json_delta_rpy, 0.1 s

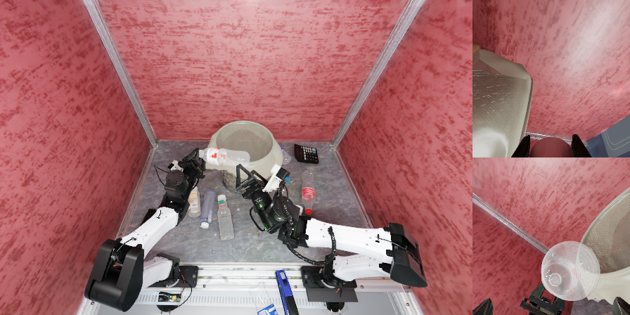R 251 22 369, 91 39 13, 34 -52 -78, 89. L 389 207 298, 97 -23 9, 0 36 93, 31. Camera -117 63 882, 64 -1 -77, 0 -100 1

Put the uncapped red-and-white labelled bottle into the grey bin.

{"right": {"position": {"x": -1.0, "y": 2.1, "z": -1.8}, "rotation": {"roll": 0.3, "pitch": 0.0, "yaw": 0.0}, "grip": 1.00}, "left": {"position": {"x": 0.1, "y": 0.4, "z": -0.2}, "rotation": {"roll": 0.1, "pitch": 0.1, "yaw": -0.2}, "grip": 0.00}}
